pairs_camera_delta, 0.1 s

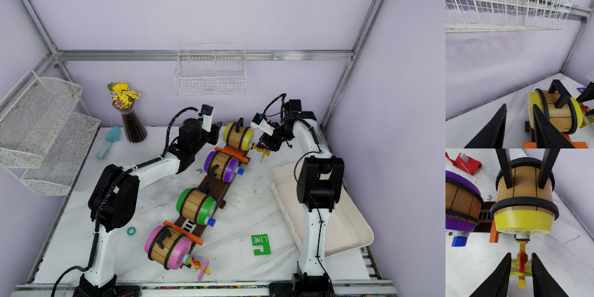R 153 -23 980, -58 26 77, 45 -69 57, 28. L -29 -101 948, 46 -55 70, 89 36 -30, 40. Camera 884, 0 -64 -77

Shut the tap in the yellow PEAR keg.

R: position x=+2 y=+2 z=+4 rotation rx=-0.5 ry=+0.9 rz=+0.2 grip=-1 | L: grip=-1
